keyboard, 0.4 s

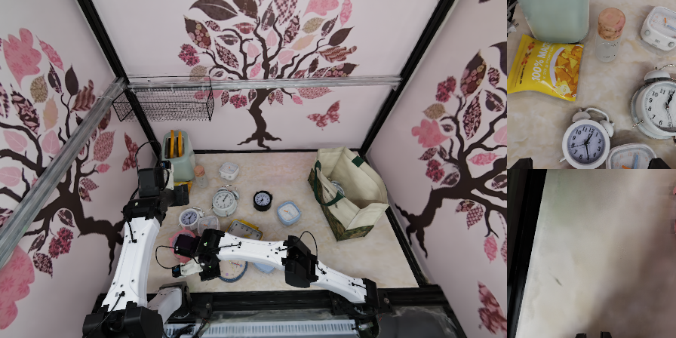R -169 831 216, -18 98 -5, -29 -1 96, 10. L -281 641 427, -6 72 69, 100 0 8, 70. Camera 891, 0 77 64, 100 1 0

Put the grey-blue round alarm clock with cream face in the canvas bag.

R> d42 r44 w28 i2 e5 l1 x10
